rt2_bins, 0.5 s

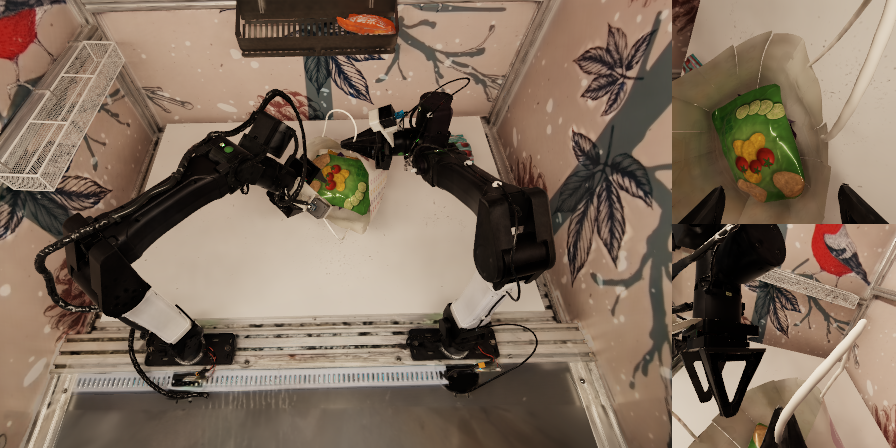R 351 -68 306, -1 100 -2, 96 2 27, 2. L 286 10 226, 24 -55 -80, -58 58 -58, 74. Camera -182 -43 855, 52 0 -85, -2 -100 -2

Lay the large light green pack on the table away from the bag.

0 128 128 128 128 129 128 254 128 128 128 128 128 128 50
